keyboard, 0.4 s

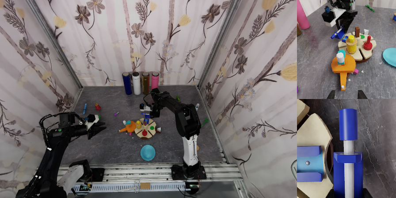R 28 810 513, -30 95 3, 12 1 99, 29. L -261 666 350, 82 39 41, 42 7 -91, 25. Camera 877, 0 77 64, 100 0 0

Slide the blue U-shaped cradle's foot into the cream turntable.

R> x29
